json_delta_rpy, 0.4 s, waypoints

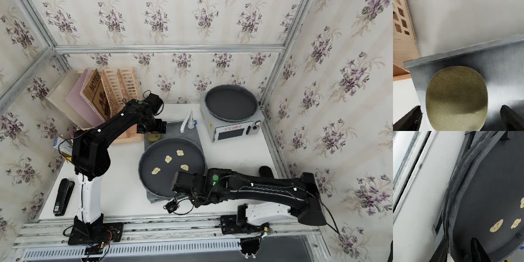R 106 -79 156, 38 24 -89, 76 47 45, 24. L 428 89 118, 28 -2 -96, -6 -100 1, 87. Camera -151 -71 844, 62 -6 -78, -7 -100 2

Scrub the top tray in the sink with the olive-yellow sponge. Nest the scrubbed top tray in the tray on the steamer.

{"right": {"position": {"x": -1.8, "y": -3.7, "z": -12.1}, "rotation": {"roll": -1.8, "pitch": 1.7, "yaw": -0.1}, "grip": 0.28}, "left": {"position": {"x": 1.2, "y": 3.2, "z": -11.3}, "rotation": {"roll": 0.4, "pitch": 0.7, "yaw": 0.0}, "grip": 1.00}}
